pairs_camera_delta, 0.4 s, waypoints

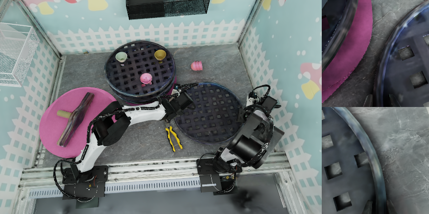R 422 44 954, 12 -3 99, 98 18 -12, 18. L 72 -14 994, 13 -20 97, 98 18 -9, 17. Camera 899, -2 -46 -89

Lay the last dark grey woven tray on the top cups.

R: position x=-2 y=-9 z=-18 rotation rx=-0.3 ry=-0.6 rz=+0.3 grip=-14 | L: position x=+0 y=-6 z=-17 rotation rx=-0.4 ry=+0.1 rz=+0.1 grip=-14
